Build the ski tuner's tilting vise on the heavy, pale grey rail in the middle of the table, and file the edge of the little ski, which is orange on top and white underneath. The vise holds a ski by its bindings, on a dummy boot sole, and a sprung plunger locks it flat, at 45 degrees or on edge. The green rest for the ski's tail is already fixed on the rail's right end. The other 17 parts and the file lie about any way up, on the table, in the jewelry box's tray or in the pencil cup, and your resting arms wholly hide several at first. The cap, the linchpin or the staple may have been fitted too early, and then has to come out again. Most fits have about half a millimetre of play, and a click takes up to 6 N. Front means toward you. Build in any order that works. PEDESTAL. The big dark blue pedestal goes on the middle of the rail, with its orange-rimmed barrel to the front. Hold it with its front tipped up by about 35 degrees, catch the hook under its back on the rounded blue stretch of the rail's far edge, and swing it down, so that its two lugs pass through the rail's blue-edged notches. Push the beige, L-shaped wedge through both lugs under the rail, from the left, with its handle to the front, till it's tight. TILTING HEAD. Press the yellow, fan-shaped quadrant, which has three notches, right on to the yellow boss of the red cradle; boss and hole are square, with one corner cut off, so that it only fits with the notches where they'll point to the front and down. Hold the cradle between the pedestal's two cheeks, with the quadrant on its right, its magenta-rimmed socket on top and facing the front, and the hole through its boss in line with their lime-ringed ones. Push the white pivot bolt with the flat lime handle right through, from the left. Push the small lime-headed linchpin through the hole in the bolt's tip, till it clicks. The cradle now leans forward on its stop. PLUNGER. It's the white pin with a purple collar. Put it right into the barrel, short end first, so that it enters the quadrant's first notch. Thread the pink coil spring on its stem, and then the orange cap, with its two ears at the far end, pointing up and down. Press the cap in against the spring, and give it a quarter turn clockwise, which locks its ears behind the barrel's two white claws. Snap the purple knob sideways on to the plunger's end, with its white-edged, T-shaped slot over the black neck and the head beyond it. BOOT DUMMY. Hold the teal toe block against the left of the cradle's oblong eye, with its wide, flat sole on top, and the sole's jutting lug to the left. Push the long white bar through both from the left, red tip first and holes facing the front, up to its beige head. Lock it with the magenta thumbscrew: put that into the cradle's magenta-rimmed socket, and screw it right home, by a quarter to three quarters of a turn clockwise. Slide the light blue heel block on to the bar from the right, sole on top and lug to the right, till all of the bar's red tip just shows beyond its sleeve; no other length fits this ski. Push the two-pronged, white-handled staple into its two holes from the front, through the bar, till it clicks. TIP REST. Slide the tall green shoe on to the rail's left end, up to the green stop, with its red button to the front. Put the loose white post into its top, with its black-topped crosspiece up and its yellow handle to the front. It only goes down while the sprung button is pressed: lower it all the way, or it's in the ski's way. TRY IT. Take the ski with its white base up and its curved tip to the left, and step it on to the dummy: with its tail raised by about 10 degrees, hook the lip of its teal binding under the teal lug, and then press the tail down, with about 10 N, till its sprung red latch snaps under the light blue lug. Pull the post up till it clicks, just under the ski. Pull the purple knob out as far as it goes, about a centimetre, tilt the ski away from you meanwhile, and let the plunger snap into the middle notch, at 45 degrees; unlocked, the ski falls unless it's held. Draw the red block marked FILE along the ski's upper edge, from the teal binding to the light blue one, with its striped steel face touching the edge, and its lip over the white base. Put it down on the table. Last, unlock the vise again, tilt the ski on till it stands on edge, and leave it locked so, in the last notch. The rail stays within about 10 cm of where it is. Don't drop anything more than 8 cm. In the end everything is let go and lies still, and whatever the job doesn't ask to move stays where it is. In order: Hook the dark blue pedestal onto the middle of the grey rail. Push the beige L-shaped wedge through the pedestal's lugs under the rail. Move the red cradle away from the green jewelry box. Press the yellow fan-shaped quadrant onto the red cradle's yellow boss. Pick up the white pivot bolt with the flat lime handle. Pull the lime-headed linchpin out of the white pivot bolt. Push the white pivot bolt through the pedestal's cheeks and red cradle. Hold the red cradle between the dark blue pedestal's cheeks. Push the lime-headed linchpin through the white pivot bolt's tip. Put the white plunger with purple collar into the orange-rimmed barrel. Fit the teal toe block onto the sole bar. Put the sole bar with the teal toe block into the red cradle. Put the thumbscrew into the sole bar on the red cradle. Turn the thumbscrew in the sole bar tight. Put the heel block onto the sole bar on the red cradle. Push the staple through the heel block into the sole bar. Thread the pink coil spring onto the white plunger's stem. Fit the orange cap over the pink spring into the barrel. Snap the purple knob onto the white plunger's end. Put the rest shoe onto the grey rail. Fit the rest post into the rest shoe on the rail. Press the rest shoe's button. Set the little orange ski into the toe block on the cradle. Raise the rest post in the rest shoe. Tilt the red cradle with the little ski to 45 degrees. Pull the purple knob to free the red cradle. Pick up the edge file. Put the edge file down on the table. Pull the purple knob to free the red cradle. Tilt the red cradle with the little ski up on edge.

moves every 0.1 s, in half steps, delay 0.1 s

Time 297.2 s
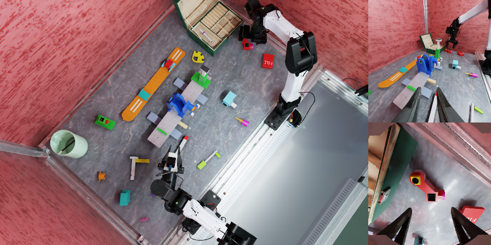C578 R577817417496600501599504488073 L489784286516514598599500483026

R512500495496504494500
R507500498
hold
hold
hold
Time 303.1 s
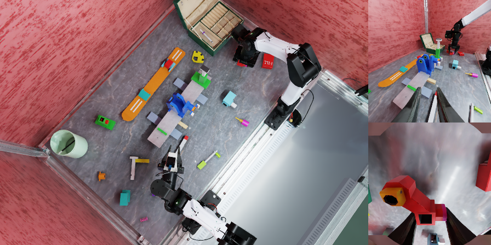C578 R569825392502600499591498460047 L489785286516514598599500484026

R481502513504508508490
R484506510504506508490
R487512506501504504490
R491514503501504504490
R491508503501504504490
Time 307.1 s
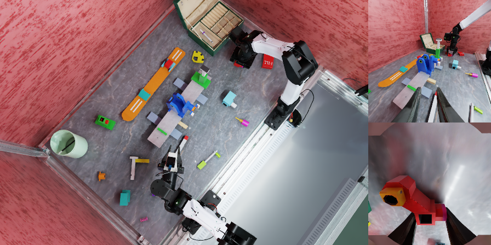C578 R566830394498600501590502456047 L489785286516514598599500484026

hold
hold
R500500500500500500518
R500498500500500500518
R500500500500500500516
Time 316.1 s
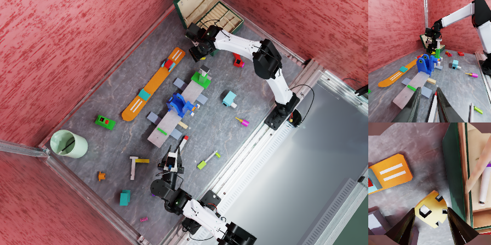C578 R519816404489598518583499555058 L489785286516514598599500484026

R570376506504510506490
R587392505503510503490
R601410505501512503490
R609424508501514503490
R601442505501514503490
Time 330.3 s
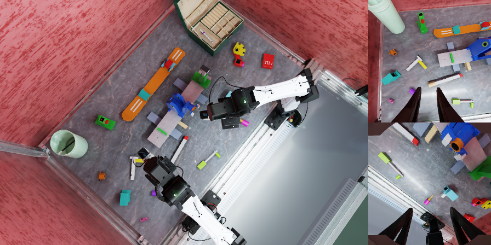C578 R538788315491599505482493598069 L468777270462583541572499569026

R469552421496466494500
R473542441495474496500
R475544440495474496500
R476548438495474496500
R473558426496470494500
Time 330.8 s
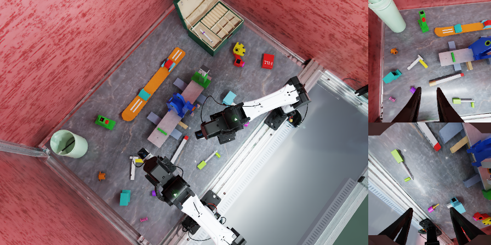C578 R534795303492600503464494593069 L468778270462584540572500570026

R479552436496474494500
R478554438496474494500
R477554436496474494500
R475560429496470494500
R482556439496474494500
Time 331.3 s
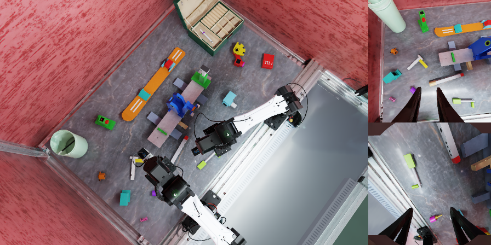C578 R530805291494600502449495586069 L468778270462584540572500570026

R487554448496478494500
R489544456496480494500
R486540458496482494500
R491540461496484494500
R496538467498486493500
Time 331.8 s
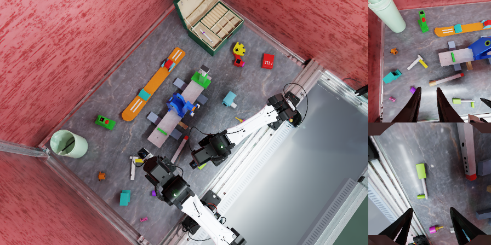C578 R527812283495600501439496579069 L468778270462584540572500570026

R498534474498488493500
R497530476497490495500
R499530479498492493500
R500530479498492493500
R500530479498492493500
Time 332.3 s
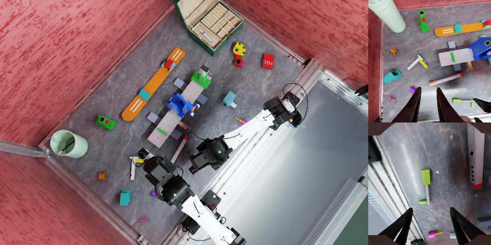C578 R526814279495600500435497576069 L468778270462584540572500570026

R504530482498492493500
R504524487498494493500
R504520489498496493500
R503518490498498493500
R505520491498498493500
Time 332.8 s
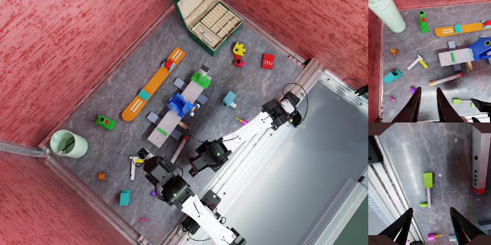C578 R525815278495600500433497574069 L468778270462584540572500570026

R506522494498498493500
R508520496498498493500
R505512497
R504508499
R504506501
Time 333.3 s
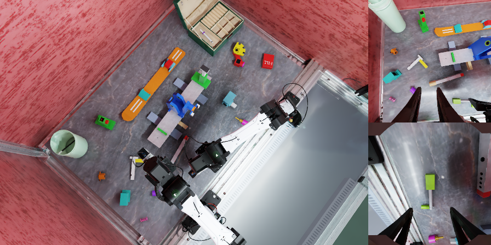C578 R526817277498600499432500573069 L468778270462584540572500570026

R503504503
R503504503
R503504503
R501502503
hold
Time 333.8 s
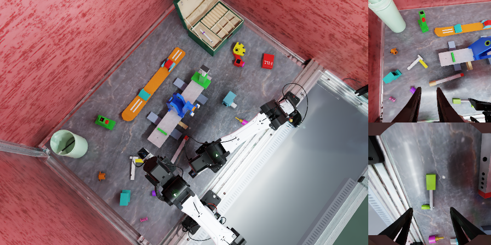C578 R526818277498600499432500573069 L468778270462584540572500570026

hold
hold
R501522503503500499467
R503538503504500499467
R503548503505498497483
R500542500
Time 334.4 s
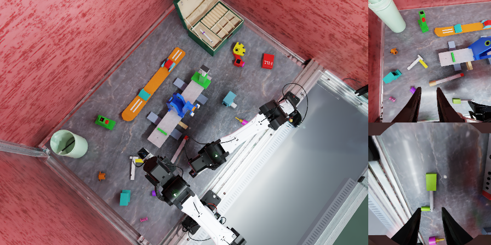C578 R527823278501600501432500573036 L468778270462584540572500570026

R495530496
R493520496
R491516495
R493512496
R494512498
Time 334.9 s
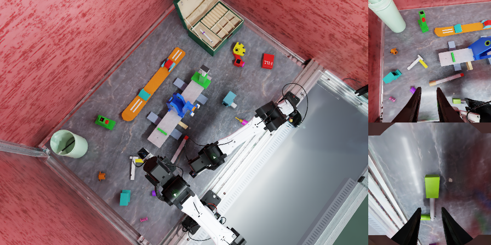C578 R527828277501600501432500573036 L468778270462584540572500570026

R496514499
R496516499
R496516499
R496512499
R496504499
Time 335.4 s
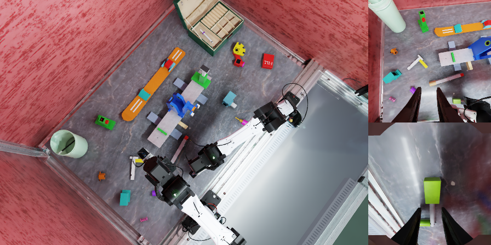C578 R527831277501600501432500573036 L468778270462584540572500570026

R496500499
hold
hold
hold
R498500499501500503464
R498500499501500503464
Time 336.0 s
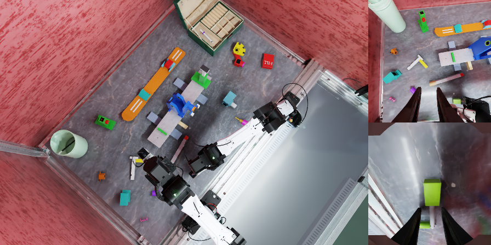C578 R527831277500600500432500573014 L468778270462584540572500570026

R500500500502500501486
R500500500502500501491
R499498502502500501491
R499500502502500501491
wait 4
R497470503
R496442507501502503491
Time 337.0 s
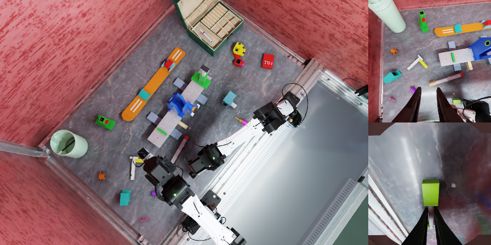C578 R527831277500600501431500573009 L468778270462584540572500570026

R479418519499502510491
R464404526496502520491
R466412527494500519491
R455402536491502527491
R444400543491502533491
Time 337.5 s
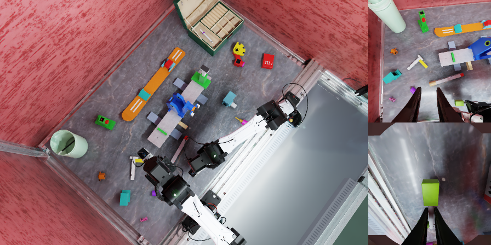C578 R524823280496600501431496572009 L468778270462584540572500570026

R439398545490500539491
R434398548489500541491
R433404550490500543491
R436410549491500541491
R434412548491498541491
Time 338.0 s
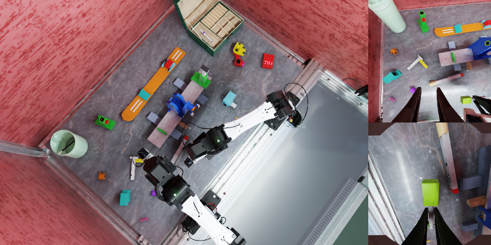C578 R515809289477597497433487573009 L468778270462584540572500570026

R430406547490498543491
R431406545490498545491
R432402547490498545491
R432400547489498547491
R431398545489498547491
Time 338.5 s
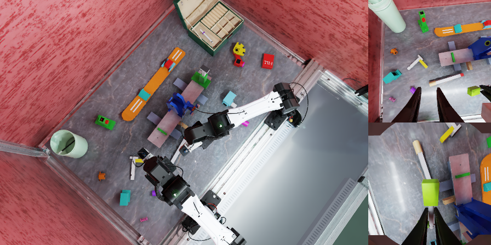C578 R504799298459591493436477573009 L468778270462584540572500570026

R431396543489498547491
R432392541488498549491
R435394540487498548491
R435388540486496550491 L498506514511500504500
R434384542486496550491 L493510527521500507500
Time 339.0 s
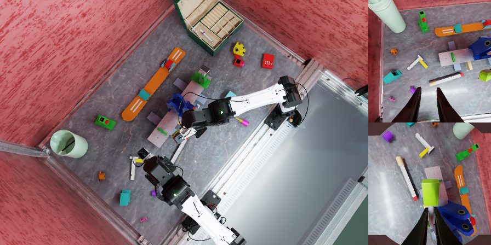C578 R494789307442581491442466574009 L468777270461583540572500570026

R435384538486496550491 L493516535527500507500
R437378539488496551491 L495514542534500507500
R437370539487494555491 L497508549537500508500
R437366539487494555491 L499504548537502508500
R454378525489494547491 L503500556543502510500
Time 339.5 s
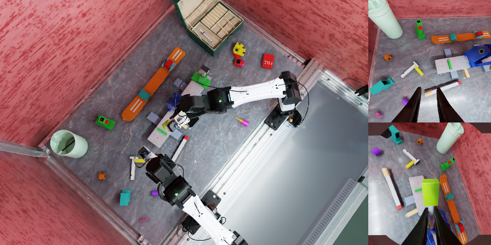C578 R484781316429569488448460575009 L467782277458574553572492569026

R469394511492494537491 L506498561549504510500
R482404498492494531491 L512496567554506509500
R486410498493496527491 L515488570558506508500
R486412498493498527491 L520478574561508507500
R488412498494498525491 L525472573561508505500
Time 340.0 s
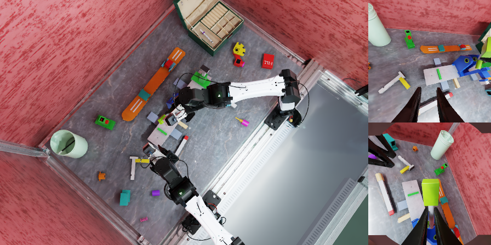C578 R481778318425564486450458576009 L471786287458556572575477562026

R490420499495498523491 L528464570561510505500
R494440498496498518491 L530460569562510503500
R497472501497500510491 L534458565563512501500
R497504503 L537458562561514501500
R498518506 L524462542546510500500
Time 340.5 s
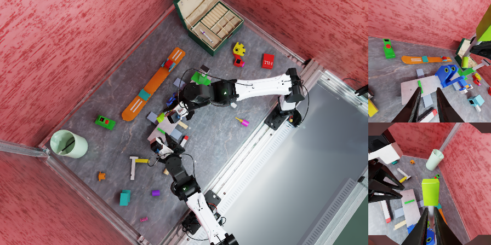C578 R480765316417553483454454576009 L478785300464531588579459546026

R499522504500502494491 L525456533544510500500
R499522504500502494491 L524456529542510501500
R499520502500502494491 L531470527538512500500
R499520502 L524480516528508498500
R499520502 L520476511525508500500
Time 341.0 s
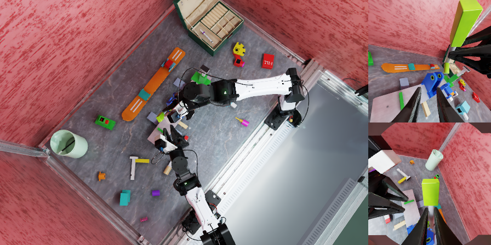C578 R480765317417553483454454576009 L483782307470513595580450532026

R499520502 L519474506523506499500
R499518502 L519486506521508499500
R501514503 L522494505518508497500
R501508503 L520494504518508497500
L522490503517508499500
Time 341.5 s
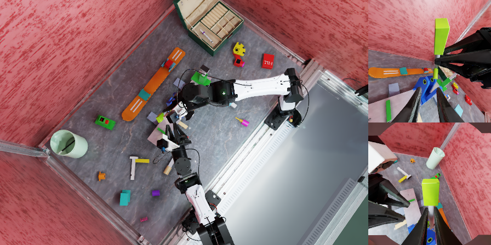C578 R479767317419555483454455576009 L485778309474502596581446523026

L519492500515506499500
L513496498511504499500
L508498494506502500500
L504502493
L502506492
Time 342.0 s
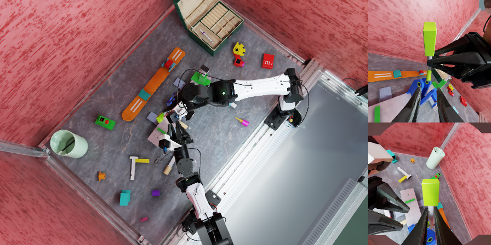C578 R479767317419556483454455576009 L487776310476496597581445518026

L502508492
L502506494
L501502496
hold
hold
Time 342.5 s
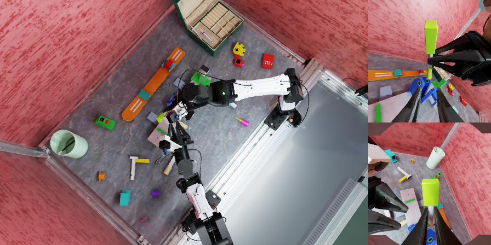C578 R480767317419556483454455576009 L488777309476496597581445518026

hold
hold
L495502515501504504500
L489502528501504509500
L484504537503506511500
L484492531505504512500
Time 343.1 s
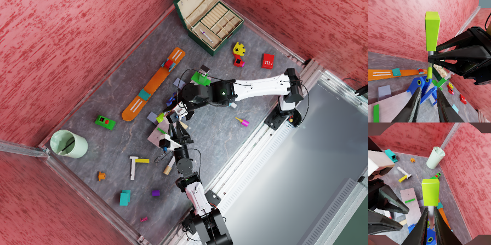C578 R480768317419556483453455576009 L487781312478498598582445517026

L489474528508502513500
L494468525509502511500
L495474528506500508500
L495484523504500506500
L495488523
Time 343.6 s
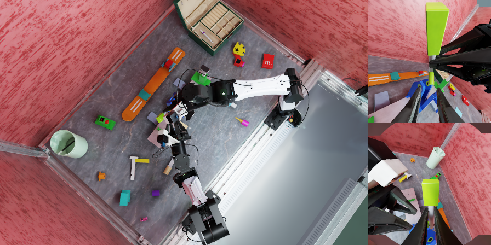C578 R480768317419556483453455576009 L486779315480494598584447514026

L492490525
L493488527
L492486525
L494488519
L494490513
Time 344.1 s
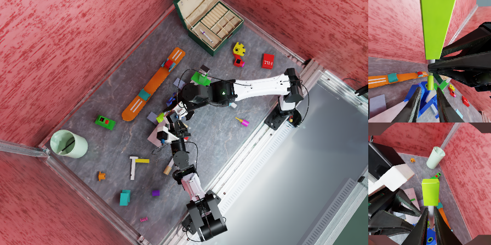C578 R480768317419556483453455576009 L486778318480494598584447513026

L494492511
L494492511
L495494509
L496496505
hold
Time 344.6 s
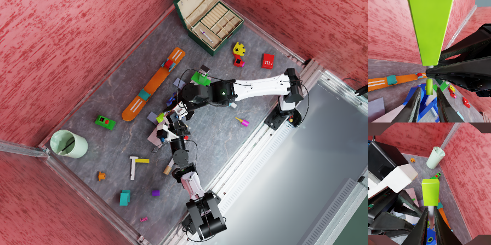C578 R480768317419556483453455576009 L485777319480493598585448513026

hold
hold
L500502500498500499473
L500502500498500499473
L500502500498500499489
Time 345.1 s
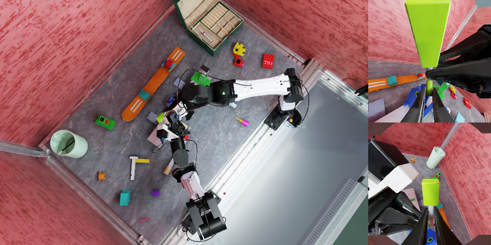C578 R480768317419556483454455576009 L485777319480492598585449514011

L500502500498500499489
L500502500498500499489
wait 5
R499494502501500503491 L503506490
R498492506 L507512485
R498488508503502505491 L511516478
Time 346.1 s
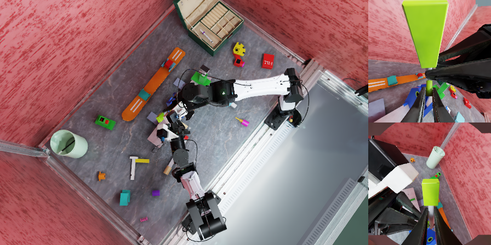C578 R480768317419556483453455576009 L485777319480493598585449514011

R494486511504504506491 L513520473
R493482517504506508491 L516522471
R492478518506506508491 L512518475
R493478517504504508491 L511510478
R494478513504504508491 L511500478506500502490
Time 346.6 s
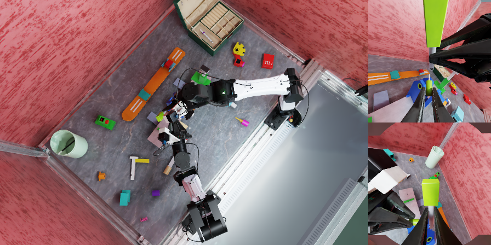C578 R479768318418556485455454577009 L487782316480497598584448516011

R494476511504504508491 L514496477508500502490
R494474511503504509491 L514496477510500503490
R495474509503502509491 L510494482508500502490
R496476507502502507491 L506488487508500502490
R496478507502500507491 L505486491508500502490
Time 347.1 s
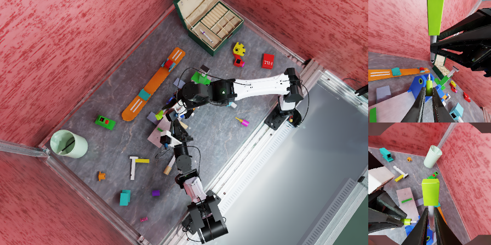C578 R479767319417555487457453577010 L488783314479497598584448516011

R498478506502500507491 L505488491508502502490
R498478506502500507491 L505492491508502502490
R497480503502500507491 L505492491508502502490
R499482502 L504494493
R500484500 L503496497
